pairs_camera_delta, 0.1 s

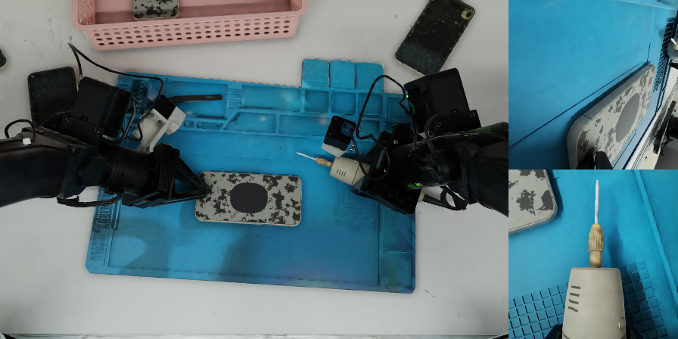R 153 10 875, -42 13 90, 37 -88 30, 35. L -77 28 875, 79 24 56, 61 -22 -76, 0. Camera 859, 0 -32 -95

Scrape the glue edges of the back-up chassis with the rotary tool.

R: position x=-7 y=-2 z=+6 rotation rx=+0.0 ry=-3.0 rz=-0.5 grip=-35 | L: position x=-2 y=+3 z=+4 rotation rx=-0.4 ry=-1.5 rz=+0.4
